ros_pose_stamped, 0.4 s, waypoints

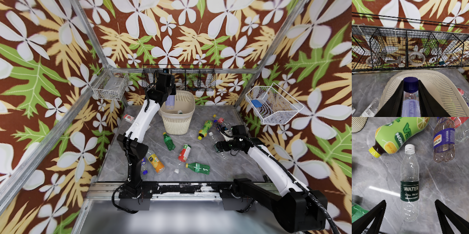R 257 -270 108, 38 11 -92, 28 -96 0, 95. L 544 100 378, 90 -15 -41, -11 -99 11, 29. Camera -48 64 797, 63 0 -78, 0 -100 0
right_pose: {position: {x: 0.2573, y: -0.2697, z: 0.1083}, orientation: {x: -0.970, y: -0.136, z: -0.199, w: 0.027}}
right_gripper: {position: 0.0951}
left_pose: {position: {x: 0.5445, y: 0.1001, z: 0.3781}, orientation: {x: 0.838, y: -0.016, z: 0.539, w: 0.078}}
left_gripper: {position: 0.0289}

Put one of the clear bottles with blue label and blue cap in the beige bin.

right_gripper: {position: 0.0957}
left_pose: {position: {x: 0.5498, y: 0.0937, z: 0.3532}, orientation: {x: 0.852, y: -0.040, z: 0.521, w: 0.040}}
left_gripper: {position: 0.0000}
